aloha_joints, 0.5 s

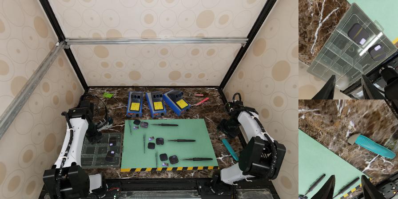R joints -17 88 67 -68 1 31, 254 -389 112, 2 -2 -100, -76 -65 -1, 44. L joints 9 74 70 -82 1 57, 216 331 170, 5 0 -100, -76 -65 -4, 45. Camera -118 64 898, 63 -2 -77, -2 -100 1
[0.152, 1.299, 1.228, -1.429, 0.010, 1.000, 0.49, -0.292, 1.528, 1.177, -1.190, 0.019, 0.545, 0.49]

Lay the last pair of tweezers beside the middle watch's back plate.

[0.152, 1.299, 1.228, -1.429, 0.010, 1.000, 0.50, -0.299, 1.499, 1.205, -1.270, 0.003, 0.530, 0.49]
